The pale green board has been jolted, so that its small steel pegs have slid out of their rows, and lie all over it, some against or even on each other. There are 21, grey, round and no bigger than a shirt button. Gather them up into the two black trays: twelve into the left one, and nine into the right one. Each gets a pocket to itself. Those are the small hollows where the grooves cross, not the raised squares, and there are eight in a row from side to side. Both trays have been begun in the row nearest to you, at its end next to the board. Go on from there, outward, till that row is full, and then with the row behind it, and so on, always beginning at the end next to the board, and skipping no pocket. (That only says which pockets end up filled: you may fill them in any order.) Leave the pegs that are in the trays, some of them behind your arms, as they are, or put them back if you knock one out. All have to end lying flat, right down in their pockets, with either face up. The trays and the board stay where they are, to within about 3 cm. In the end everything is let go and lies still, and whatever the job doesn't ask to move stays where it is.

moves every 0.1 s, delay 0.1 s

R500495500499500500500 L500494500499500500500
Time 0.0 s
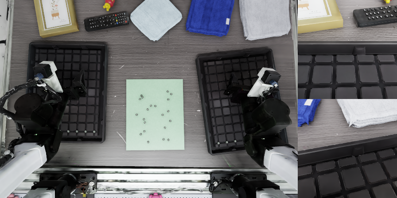C586 R587636281518544588598494483093 L434636286508543590600495494094

R500489500498500500500 L500488500498500500500
R500478495491497496485 L507475496493500500487
R499467493485494492485 L512462494490500501487
R499466481475488486477 L528458482482500501480
R500479465464483480485 L540468467474499501487
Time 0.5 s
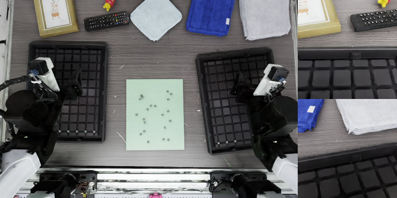C586 R587626281518547587598489486076 L436626286508546588600496493078

R500504445455477477476 L552491449465498502479
R499521432450473476483 L554508437460496503486
R498528424449469478477 L552520431459493505478
R497523423451466480485 L548520430460491506486
R497515424454463484482 L546519432462490507481
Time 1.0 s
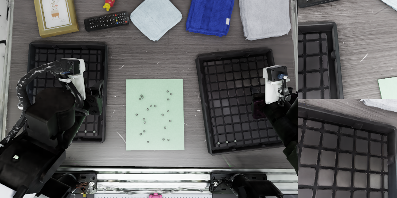C586 R587621267513576563591466522038 L465616270514572568599493487045

R497509426456461487489 L545515434464489508488
R496509430458461492490 L545511435466489508486
R495511434459462496500 L546507436467489508492
R495517445462470501500 L541508441468490508494
R495518455467478504500 L537510444467491507500
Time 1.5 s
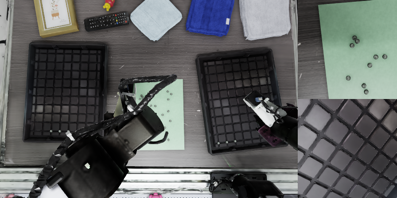C586 R587624246506597525567477571020 L492619248507594534599495491022

R495514468476487504500 L522514454470492507500
R495509478484492504500 L512516462473494507500
R495502485490496503500 L500513473479496506500
R496499488493497503500 L496510481485497505500
R496498489494498503500 L494504486491498504500
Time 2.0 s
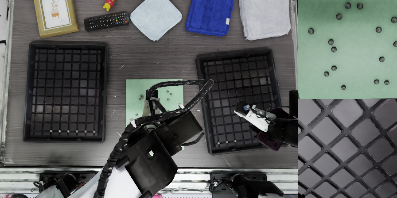C586 R586630239502600505557495582020 L503625236502600506600499497021

R496497490495499503500 L494501490494499503500
R497497490495499503500 L494500492496499503500
R497497490495499502500 L494500494496499503500
R498498491495499502500 L493500494496499503500
R498499493496500501500 L493500495497499504500
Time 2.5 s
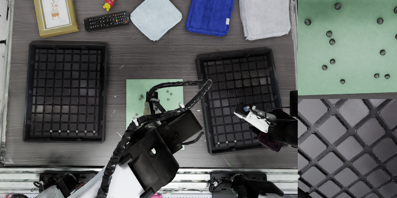C586 R586629238501600502556498583020 L503625234502600502600498498021

R499500496 L494500495497499503500
R499500498 L496499497498499503500
L498499499
hold
hold
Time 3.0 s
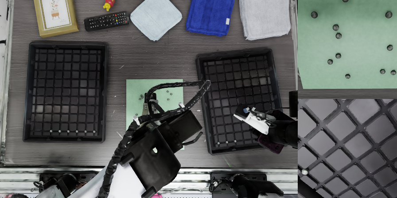C586 R585629236500600499556501583020 L502625233499600499600501499021

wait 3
L500502500501502499500
L500503500501505499500
L498506500501514499500
L496510499500523500500
L493513498500532500500
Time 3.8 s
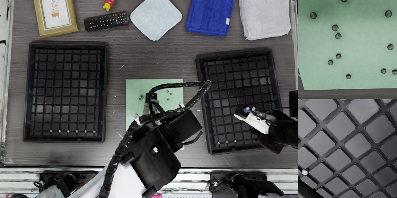C586 R585629236500600499556501583020 L501626232498600499600502494021

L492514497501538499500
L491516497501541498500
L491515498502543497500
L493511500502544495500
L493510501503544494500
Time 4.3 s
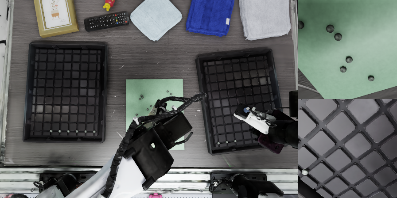C586 R585629236500600499556501583020 L497634230494600496588503452021

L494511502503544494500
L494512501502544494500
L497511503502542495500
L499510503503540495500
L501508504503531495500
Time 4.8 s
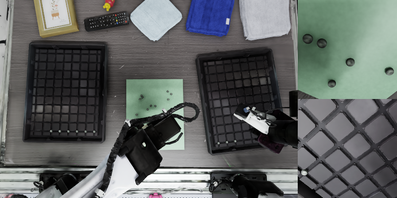C586 R585629237500600499556501583020 L493641229495600497554500416021

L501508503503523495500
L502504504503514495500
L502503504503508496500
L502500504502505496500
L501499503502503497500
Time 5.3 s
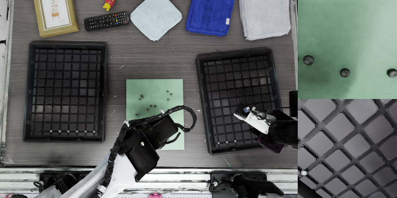C586 R585629237500600500556501583020 L493644229496600498535499406021

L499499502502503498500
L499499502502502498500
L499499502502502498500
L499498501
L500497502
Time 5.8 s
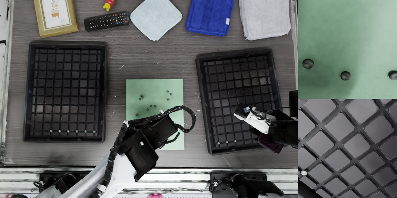C586 R585629237500600500556501583020 L493644229497600498533499406021

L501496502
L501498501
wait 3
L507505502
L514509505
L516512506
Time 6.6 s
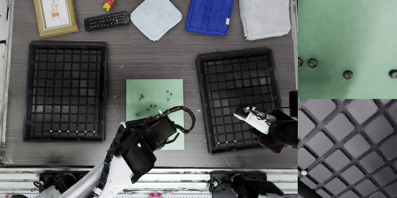C586 R585629237500600500556501583020 L493644230499600500532500405021

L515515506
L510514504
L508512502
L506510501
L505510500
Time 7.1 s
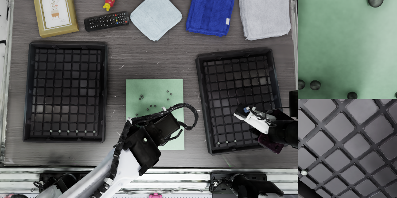C586 R585629237500600500556501583020 L496647232500600500532500405021

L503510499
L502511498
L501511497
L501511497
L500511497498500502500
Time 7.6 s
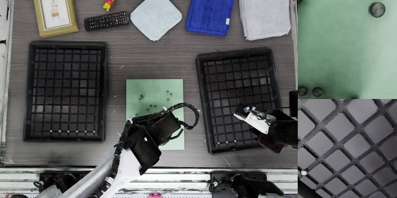C586 R585629237500600500556500583020 L497647233501600501532501405021

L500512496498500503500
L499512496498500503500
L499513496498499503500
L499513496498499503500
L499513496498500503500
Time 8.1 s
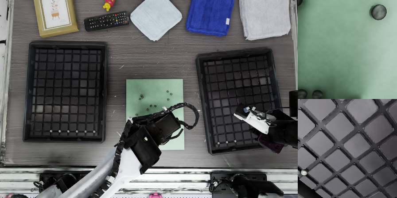C586 R585629237500600499556500583020 L497648233501600501532501405021

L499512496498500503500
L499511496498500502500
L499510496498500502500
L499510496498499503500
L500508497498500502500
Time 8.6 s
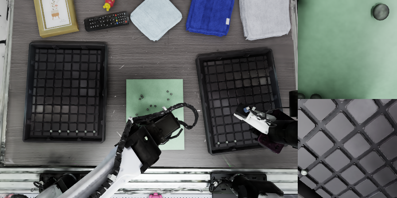C586 R585629237500600499556500583020 L497649233501600501532501405021

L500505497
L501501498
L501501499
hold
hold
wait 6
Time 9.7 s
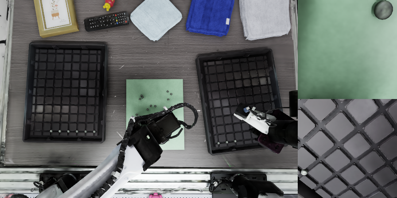C586 R585629237500600500556500583020 L497650232499600500532501405021

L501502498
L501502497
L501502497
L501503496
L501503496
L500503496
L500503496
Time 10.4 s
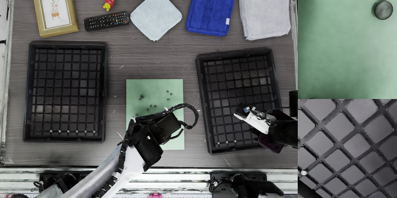C586 R585629237500600500556500583020 L497650232498600501533501405021

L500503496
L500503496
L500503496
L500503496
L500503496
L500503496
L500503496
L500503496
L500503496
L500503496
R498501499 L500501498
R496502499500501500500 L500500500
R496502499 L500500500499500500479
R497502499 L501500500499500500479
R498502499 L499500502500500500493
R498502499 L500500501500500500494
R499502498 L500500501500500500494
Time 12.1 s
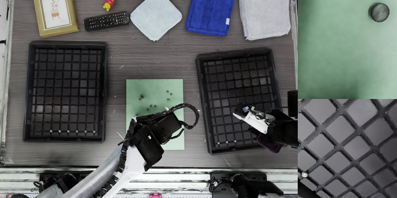C586 R585629237500600500557500582020 L497650232498600500532500405007

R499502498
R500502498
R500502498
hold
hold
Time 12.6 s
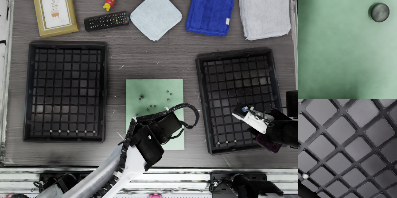C586 R584630237500600500557500582020 L497650232498600500532500405007

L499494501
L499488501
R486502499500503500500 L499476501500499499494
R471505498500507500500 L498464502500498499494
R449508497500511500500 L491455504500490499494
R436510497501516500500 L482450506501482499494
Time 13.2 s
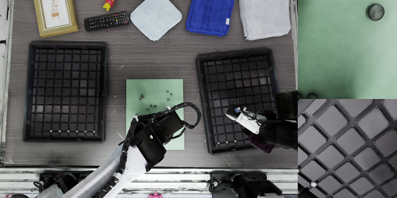C586 R578631236500600499557501582020 L498647232497600499533500406007

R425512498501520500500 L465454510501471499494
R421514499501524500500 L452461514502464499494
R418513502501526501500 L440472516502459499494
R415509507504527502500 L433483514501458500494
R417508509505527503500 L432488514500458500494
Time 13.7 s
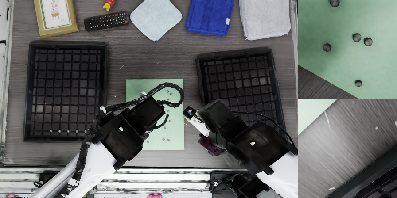C586 R547637232503600496566501575020 L484637238499600499565500424007

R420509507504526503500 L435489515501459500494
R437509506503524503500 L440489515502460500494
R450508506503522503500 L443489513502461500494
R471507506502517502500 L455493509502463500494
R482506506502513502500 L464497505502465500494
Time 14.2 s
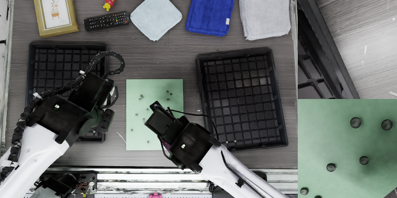C586 R521642233502600499581499558020 L460636246499600497595501469007

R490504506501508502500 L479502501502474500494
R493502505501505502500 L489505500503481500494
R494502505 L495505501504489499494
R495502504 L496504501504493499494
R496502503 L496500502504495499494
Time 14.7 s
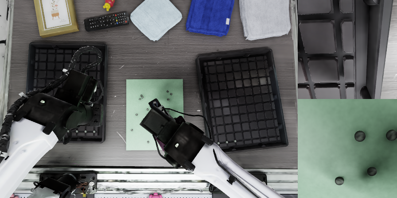C586 R519643234500600500586500551020 L454640247498600496600501494007

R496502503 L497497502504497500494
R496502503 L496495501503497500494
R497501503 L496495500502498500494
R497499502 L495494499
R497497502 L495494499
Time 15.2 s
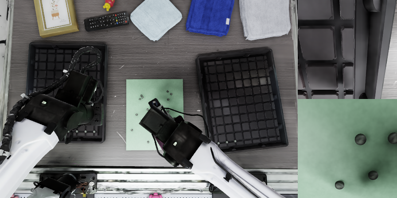C586 R519644234501600500586499551020 L454642247499600498600501496007

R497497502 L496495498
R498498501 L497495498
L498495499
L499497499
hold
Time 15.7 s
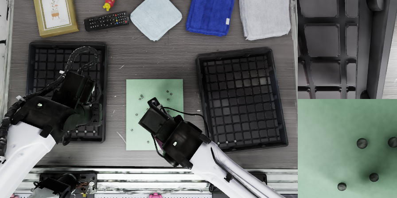C586 R518643235500600500586500550020 L454640247500600499600500498007

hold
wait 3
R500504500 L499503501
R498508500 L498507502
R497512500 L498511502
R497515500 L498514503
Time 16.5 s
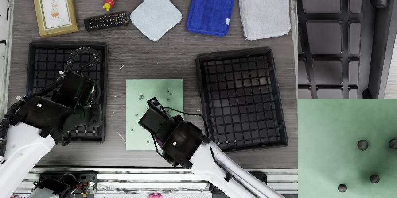C586 R517644235500600501586500550020 L453641247500600498600500498007

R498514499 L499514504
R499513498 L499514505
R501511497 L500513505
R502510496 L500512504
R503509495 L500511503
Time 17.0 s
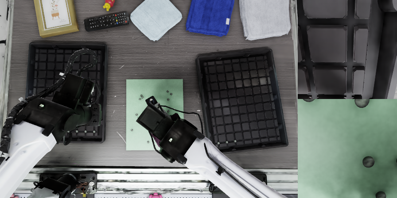C586 R516647236499600501587501550020 L452644247500600499600500499007

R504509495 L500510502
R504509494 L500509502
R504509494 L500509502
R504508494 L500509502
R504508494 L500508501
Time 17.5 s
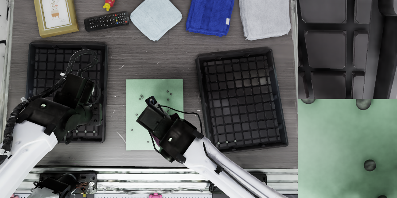C586 R515648236498600501587501550020 L453645247500600500600500499007

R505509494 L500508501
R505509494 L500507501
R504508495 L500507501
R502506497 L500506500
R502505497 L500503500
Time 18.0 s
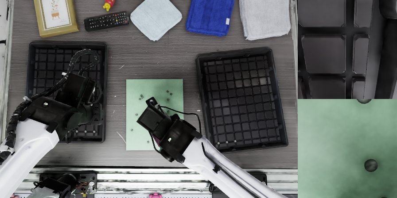C586 R516649236499600501587500550020 L453646248500600499600500499007

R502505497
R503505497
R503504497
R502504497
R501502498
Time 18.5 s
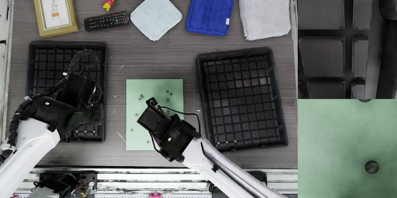C586 R516650235500600501587500550020 L453647248500600499600500498007

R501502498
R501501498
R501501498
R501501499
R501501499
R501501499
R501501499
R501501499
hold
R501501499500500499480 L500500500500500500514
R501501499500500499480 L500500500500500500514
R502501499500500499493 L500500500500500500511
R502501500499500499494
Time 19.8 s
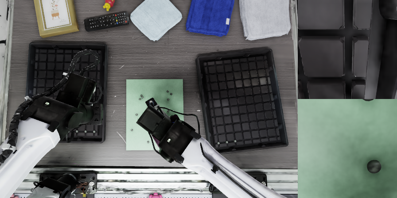C586 R516650235500600501586500551007 L453647248500600499600500498019

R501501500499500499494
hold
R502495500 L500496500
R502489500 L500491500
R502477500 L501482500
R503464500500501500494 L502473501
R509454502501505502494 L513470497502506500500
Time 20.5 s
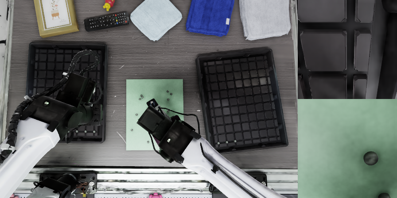C586 R518649234503600499586498551007 L452645247499600497600501498019

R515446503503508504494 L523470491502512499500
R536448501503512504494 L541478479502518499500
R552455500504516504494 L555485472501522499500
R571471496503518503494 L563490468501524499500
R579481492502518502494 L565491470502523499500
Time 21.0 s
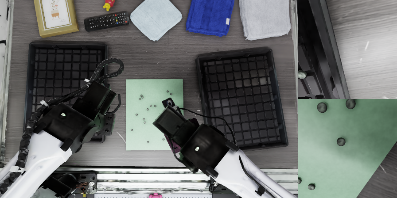C586 R530637232502600499591499540007 L466639240498600498597501476019

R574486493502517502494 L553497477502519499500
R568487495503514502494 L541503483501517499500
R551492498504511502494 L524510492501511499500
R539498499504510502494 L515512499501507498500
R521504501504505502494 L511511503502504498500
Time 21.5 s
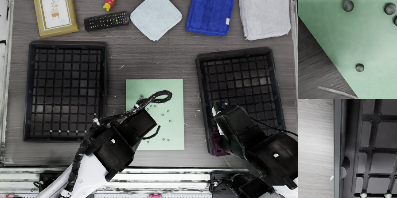C586 R560636228502600497599498514007 L482641231497600498588502452019

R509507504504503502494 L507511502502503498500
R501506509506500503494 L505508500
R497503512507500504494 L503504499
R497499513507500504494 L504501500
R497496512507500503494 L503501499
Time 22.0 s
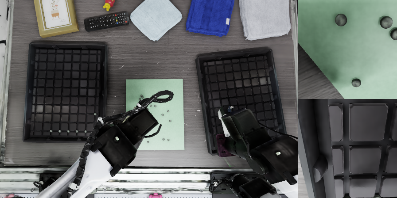C586 R564641225503600495599498510007 L483644232498600499587501451019

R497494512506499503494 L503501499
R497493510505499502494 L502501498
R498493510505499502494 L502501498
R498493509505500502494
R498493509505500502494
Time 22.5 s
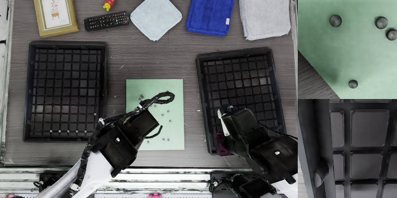C586 R564641226502600496599498511007 L484644231499600499586501449019

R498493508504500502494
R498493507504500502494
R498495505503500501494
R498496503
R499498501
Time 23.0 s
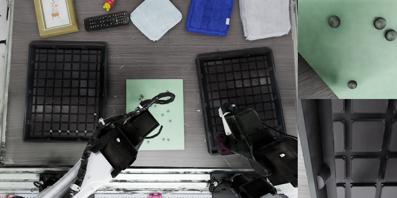C586 R564640228500600500599500511007 L484644231499600500586501449019

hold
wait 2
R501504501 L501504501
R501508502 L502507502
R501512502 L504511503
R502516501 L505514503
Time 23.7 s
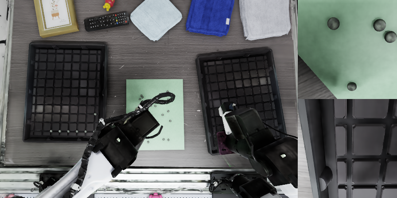C586 R563640229500600502599500511007 L485645232499600500586501449019

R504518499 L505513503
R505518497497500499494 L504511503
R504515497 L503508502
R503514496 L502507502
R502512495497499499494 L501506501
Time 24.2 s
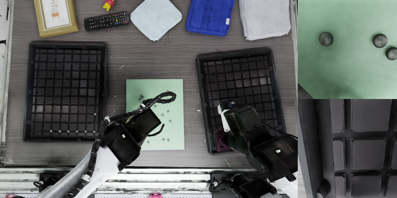C586 R563643231499600503600501510007 L486649232499600500586501449019

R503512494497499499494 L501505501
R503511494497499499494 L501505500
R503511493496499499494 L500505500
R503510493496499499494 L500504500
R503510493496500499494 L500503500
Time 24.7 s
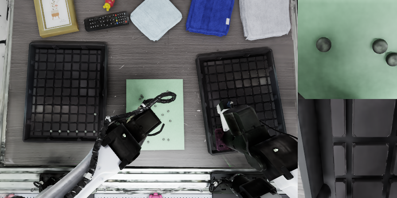C586 R563644231499600503599501510007 L486650233499600500586501449019

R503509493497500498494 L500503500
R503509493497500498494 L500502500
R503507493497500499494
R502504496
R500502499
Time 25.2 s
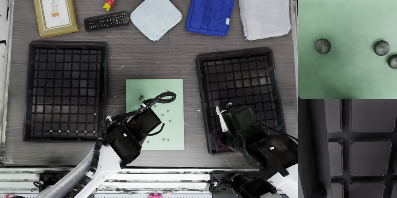C586 R564646229500600501599500510007 L486650232499600500586501449019

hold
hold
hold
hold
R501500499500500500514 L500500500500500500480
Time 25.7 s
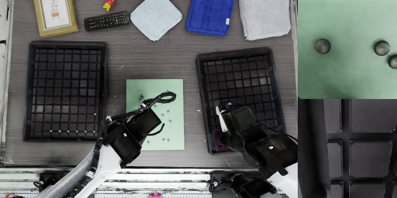C586 R564646230500600501599500510007 L486650232499600500586501449019

R501500499500500500514 L500500500500500500480
R500500500500500500511 L500500500500500500493
R500499500 L500500500500500500494
L500500500500500500494
hold
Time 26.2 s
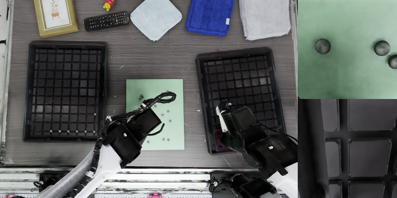C586 R564646229500600500599500510020 L486650232499600500586501449007

R500494500 L500494500
R500489501 L500488500
R499480501 L499476500
R497472503501499500500 L499464502500499499494
R488469505501496500500 L492455505501495498494
R481472505500493500500 L482451507501491498494
R464482506499490500500 L461460511500485499494
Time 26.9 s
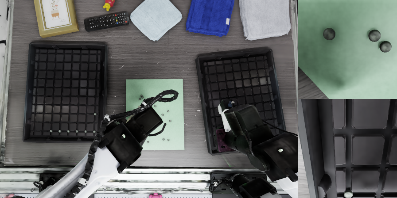C586 R562640231500600502599500512020 L485643233499600499587501450007

R452491508498489499500 L446470515499481500494
R440497512498489499500 L433482518499479501494
R433497516499490499500 L428490516499481501494
R433496519501491500500 L430495514499483501494
R435496518501490501500 L435495515500484500494
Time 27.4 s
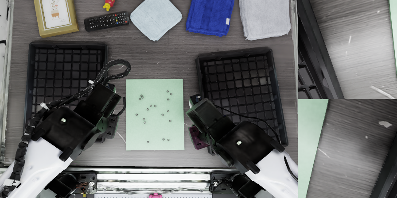C586 R541637235501600499595499533020 L463635242499600499597501478007

R450501513501491501500 L450498512500486500494
R462506509500491500500 L463502509501488500494
R479512504500494500500 L480508503501493500494
R487515503500495500500 L490513501501496499494
R492514503501497501500 L496513502
